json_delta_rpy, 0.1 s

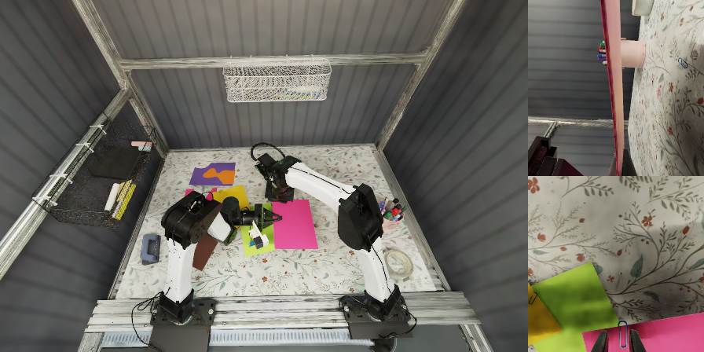R 366 -20 101, 21 0 -98, -16 -99 -3, 17. L 286 -13 95, -1 -100 -4, -8 4 -100, 0. Camera -79 23 821, 62 2 -79, -1 -100 -3

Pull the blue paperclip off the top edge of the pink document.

{"right": {"position": {"x": -0.5, "y": 0.9, "z": -0.4}, "grip": 0.11}}
